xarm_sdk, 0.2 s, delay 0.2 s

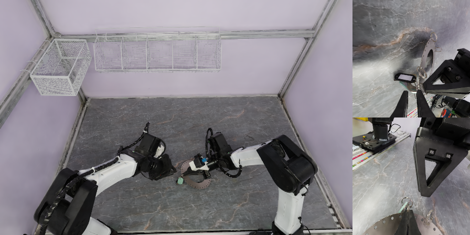R 244 14 69, -26 91 -32, 92 33 20, 2. L 251 71 82, 13 -61 -78, 16 -76 63, 11. Camera -119 62 871, 64 -1 -77, -2 -100 0
right.set_servo_cartesian([243.6, 14.1, 69.0, 148.2, -68.0, 139.7])
right.set_gripper_position(17)
left.set_servo_cartesian([250.6, 70.6, 81.8, 141.3, 0.0, 12.0])
left.set_gripper_position(105)

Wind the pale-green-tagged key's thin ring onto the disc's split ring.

right.set_servo_cartesian([247.4, 15.9, 71.0, 143.8, -66.9, 144.4])
right.set_gripper_position(0)
left.set_servo_cartesian([241.6, 60.9, 87.6, 137.8, 1.6, 7.9])
left.set_gripper_position(108)
